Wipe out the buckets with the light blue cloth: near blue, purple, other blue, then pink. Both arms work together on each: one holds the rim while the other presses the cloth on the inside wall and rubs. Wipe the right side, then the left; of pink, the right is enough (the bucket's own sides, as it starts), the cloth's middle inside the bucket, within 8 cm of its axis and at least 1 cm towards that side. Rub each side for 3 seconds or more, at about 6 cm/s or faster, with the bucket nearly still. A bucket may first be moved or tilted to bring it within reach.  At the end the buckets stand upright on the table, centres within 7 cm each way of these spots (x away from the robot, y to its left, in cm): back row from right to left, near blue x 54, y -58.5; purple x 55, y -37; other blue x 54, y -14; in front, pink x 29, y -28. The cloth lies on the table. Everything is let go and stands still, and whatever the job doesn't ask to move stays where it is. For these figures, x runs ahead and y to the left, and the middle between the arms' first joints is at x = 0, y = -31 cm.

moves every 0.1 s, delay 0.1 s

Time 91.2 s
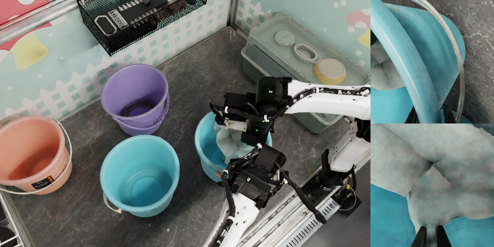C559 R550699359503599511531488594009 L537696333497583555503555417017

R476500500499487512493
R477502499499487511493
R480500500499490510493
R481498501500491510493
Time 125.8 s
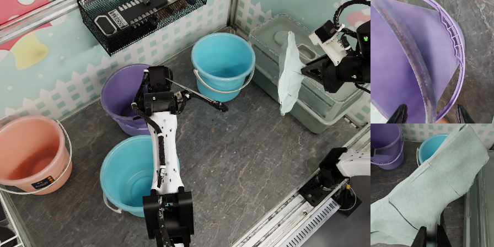C559 R576643381443562554568499573009 L473692379470584546543555428042

L499514506
L499511505
L499508505
L499509504
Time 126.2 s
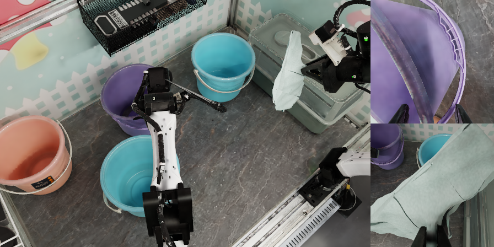C559 R576643381443562554568499573009 L472695381470584545543554428041

L499510503500502499483
L500510501499502499483
L501509501499502499491
L502507501
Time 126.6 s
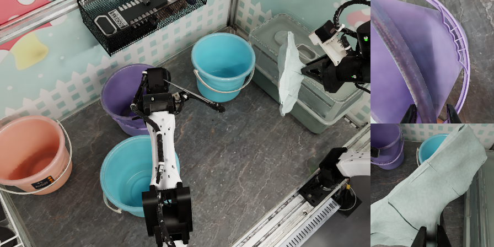C559 R576643381443562554568499573009 L471696381470583546542555428024

L503507500
L503507500
L503506499499501499484
L502503500500501500484
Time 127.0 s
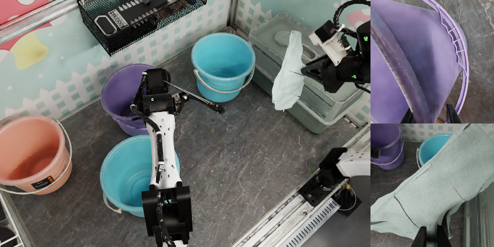C559 R576643381443562554568499573009 L471697382471584546542555428020

L502501500500500500491
L501499500500500500495
L501499499500500500495
hold
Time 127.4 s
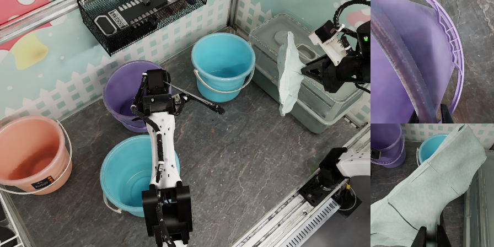C559 R576643381443562554568499573009 L471698382471584546542554427013

L501499499500500500488
hold
hold
hold
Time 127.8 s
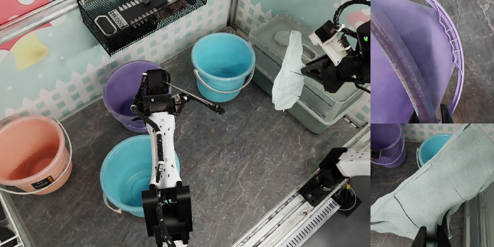C559 R576643381443562554568499573009 L471698382471584546542554427013

hold
hold
hold
hold
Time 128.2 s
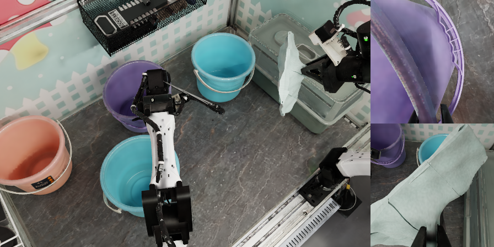C559 R576643381443562554568499573009 L471698382471584546542554427013

hold
hold
hold
hold
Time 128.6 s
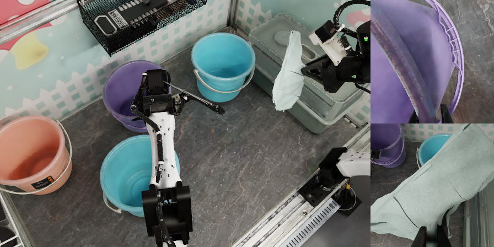C559 R576643381443562554568499573009 L471698382471584546542554427013

hold
hold
hold
hold
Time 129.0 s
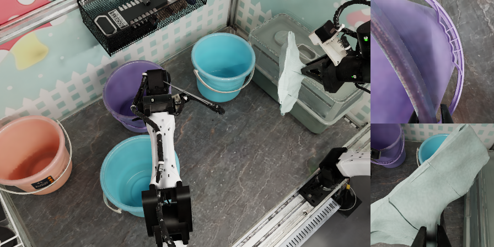C559 R576643381443562554568499573009 L471698382471584546542554427013

hold
hold
hold
hold
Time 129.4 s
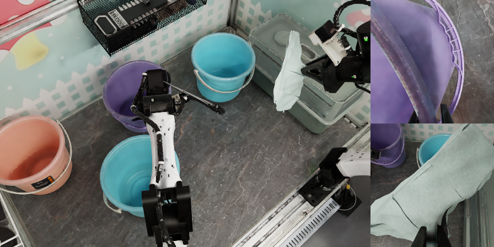C559 R576643381443562554568499573009 L471698382471584546542554427013

L500497499
L500495499
L501489499
L503482498
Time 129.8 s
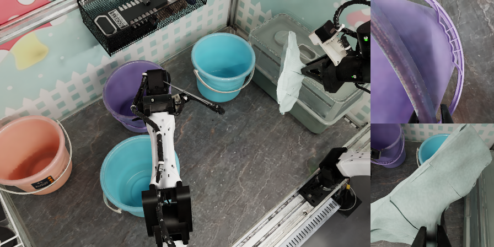C559 R576643381443562554568499573009 L471698382471584546542554427013

L511474495500503500490
L517468496503505500490
L529471493504509500490
L538471489505512500490
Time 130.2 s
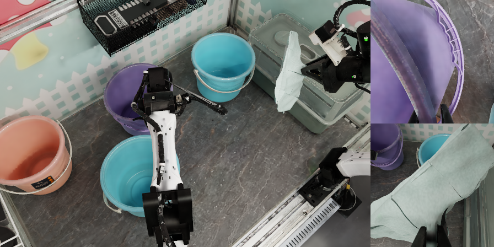C559 R576643381443562554568499573009 L474696378473587542541550423013

L533470490507511501490
L532470490509511501490
L531474490510510501490
L532478489509511500490
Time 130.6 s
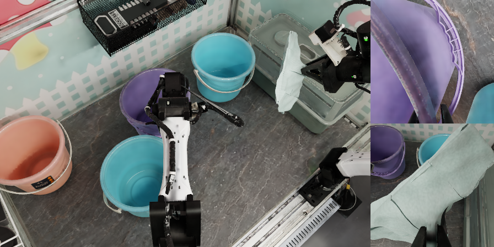C559 R576643381443562554568499573009 L485694370478588542533547418013

R495500499 L535477489510512500490
R489500498499498500493 L536475490511512500490
R486500498499497500493 L535476489511511500490
R475498498500495501493 L534476488511511500490
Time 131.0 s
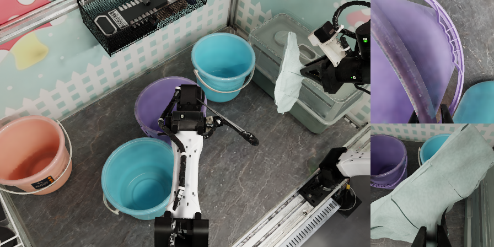C559 R575643380442562552566499575009 L496694362483588543524546415013

R463497498500493500493 L534477488511511499490
R457495498500491501493 L533479488510511499490
R455494499500492501493 L531480490509511499490
R455494499501492502493 L529481493509511499490
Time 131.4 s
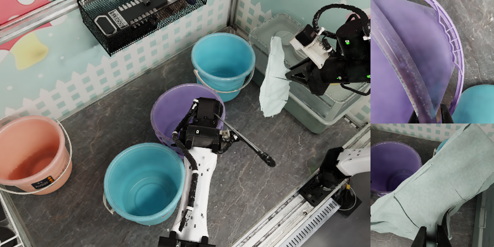C559 R564644378438565544558499582009 L507692353488588546515547413013

R453493496501491502493 L529483494509511498490
R467491497501494503493 L521483500509508498490
R466491498501494503493 L520485503509508498490
R463492497501493503493 L519486505510508498490
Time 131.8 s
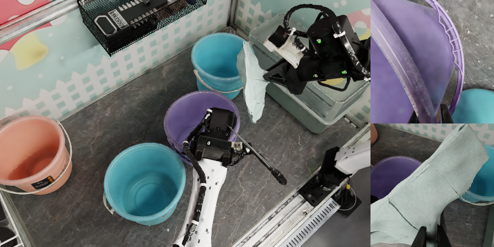C559 R551645377435566538550499587009 L514693347492588547507547412013

R454493494501490503493 L521489503509510498490
R463495495500492502493 L519487505509508498490
R464501494500491501493 L516487508510507497490
R463504492500489501493 L513489511510506497490
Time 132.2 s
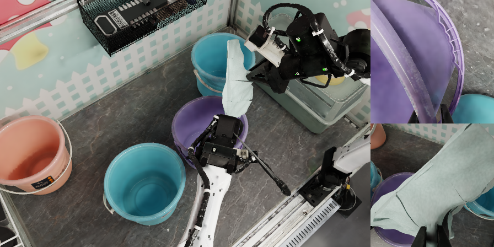C559 R540645377433566533544500590009 L518695344495588547501547412013

R465504491500489501493 L511490511510505497490
R468516492500490500493 L510490512509504498490
R473525492500491499493 L509489514510503497490
R480524493500493500493 L508488514509503497490
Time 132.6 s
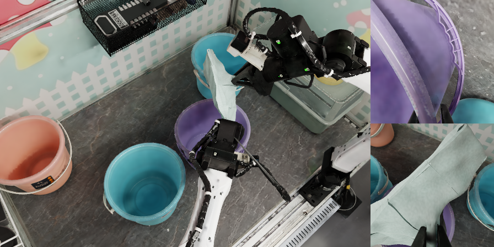C559 R531649375432568527537500593009 L520697343497588548498547412013

R486531494499494498493 L507490513509502498490
R491533495500496498493 L507492512508502498490
R494538494499496497493 L507493511507502498490
R496538494499497496493 L506495511506502498490
